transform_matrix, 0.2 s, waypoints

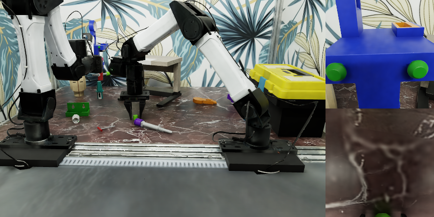R 241 64 15, 1 1 -100, 8 -100 -1, 31. L 420 247 187, 100 -6 -1, -6 -100 0, 26. Camera -658 -73 354, 95 4 -32, 4 -100 0
right matrix: 0.997 0.083 0.006 0.241 0.083 -0.997 0.009 0.064 0.007 -0.009 -1.000 0.015; gripper: 0.031
left matrix: 0.014 -0.056 0.998 0.420 -0.002 -0.998 -0.056 0.247 1.000 -0.001 -0.014 0.187; gripper: 0.026

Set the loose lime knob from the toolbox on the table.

right matrix: 0.997 0.083 0.007 0.241 0.083 -0.997 0.001 0.064 0.007 -0.001 -1.000 0.016
left gripper: 0.000
